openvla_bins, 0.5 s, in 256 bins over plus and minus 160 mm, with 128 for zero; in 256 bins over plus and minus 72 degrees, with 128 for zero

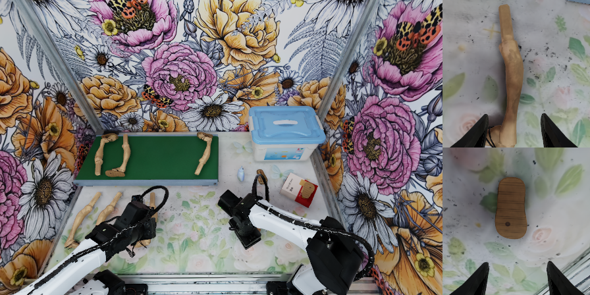R 84 327 823, 3 62 78, 52 66 -54, 62. L -279 294 827, 4 18 98, 99 -13 -2, 58. Camera 901, 0 -65 -76

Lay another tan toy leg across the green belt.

133 128 153 131 127 129 173 136 115 151 127 134 126 156
